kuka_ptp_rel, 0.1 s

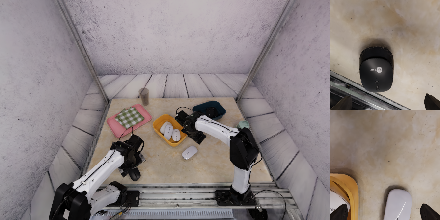R joints 40 110 88 -67 20 83, 323 -120 111, 25 -26 -93, -70 -71 2, 85. L joints -24 62 39 -65 -1 -64, 145 242 83, 5 -1 -100, 62 -78 4, 85. Camera -124 63 885, 65 0 -76, -1 -100 -1

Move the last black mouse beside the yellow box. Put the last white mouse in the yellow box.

R: PTP_REL {A1 1.71, A2 0.02, A3 0.02, A4 -0.97, A5 -0.41, A6 3.14}
R: GRIP(85.5)
L: PTP_REL {A1 -0.18, A2 -0.14, A3 -0.10, A4 0.07, A5 -0.04, A6 -0.12}
L: GRIP(85.7)
